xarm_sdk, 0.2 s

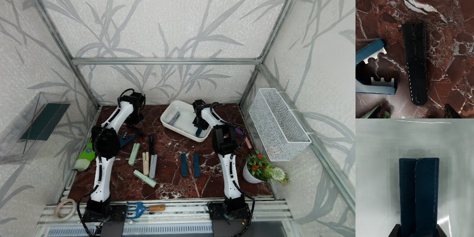R 504 -222 31, 20 -13 -97, -51 -86 1, 30. L 482 223 106, 15 20 -97, 76 -65 -1, 59. Camera -108 -38 891, 63 -2 -78, -2 -100 1
right.set_servo_cartesian([503.5, -222.3, 31.2, 179.5, -13.5, -30.2])
right.set_gripper_position(269)
left.set_servo_cartesian([481.9, 223.2, 106.0, -179.2, -14.5, 49.2])
left.set_gripper_position(528)

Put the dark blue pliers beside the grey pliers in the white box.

right.set_servo_cartesian([501.6, -222.3, 26.1, 179.3, -13.5, -30.2])
right.set_gripper_position(0)
left.set_servo_cartesian([485.8, 224.8, 79.0, -179.2, -14.6, 51.0])
left.set_gripper_position(419)
